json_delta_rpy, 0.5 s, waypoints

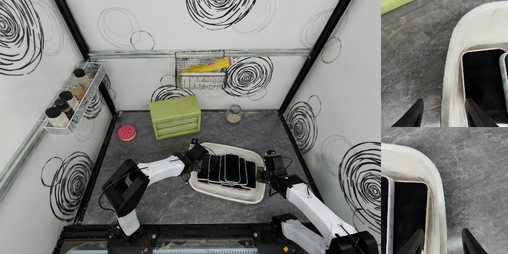R 247 -301 79, 56 -14 -82, -21 -98 3, 51. L 321 48 70, 55 -10 -83, -22 -98 -3, 51. Camera -126 64 887, 64 -1 -77, -2 -100 0

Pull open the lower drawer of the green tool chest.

{"right": {"position": {"x": 2.9, "y": 67.8, "z": 51.2}, "rotation": {"roll": 1.8, "pitch": 2.7, "yaw": 1.6}, "grip": 0.65}, "left": {"position": {"x": 11.8, "y": 8.1, "z": 75.3}, "rotation": {"roll": -7.8, "pitch": -2.1, "yaw": 6.7}, "grip": 0.55}}
